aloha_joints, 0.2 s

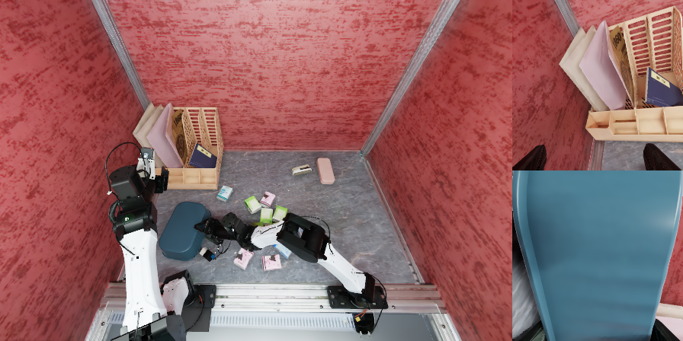R joints 65 142 85 40 -14 -93, 233 288 46, 18 94 -30, 6 29 96, 71. L joints 22 53 60 -22 6 23, 315 413 355, 92 27 -29, 16 -92 -35, 72. Camera -120 59 879, 63 0 -77, 1 -100 0
[0.392, 0.930, 1.043, -0.391, 0.098, 0.395, 0.80, 1.132, 2.471, 1.477, 0.695, -0.239, -1.618, 0.79]

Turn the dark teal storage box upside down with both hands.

[0.364, 0.990, 1.162, -0.576, 0.122, 0.425, 0.82, 1.143, 2.483, 1.477, 0.740, -0.223, -1.632, 0.92]
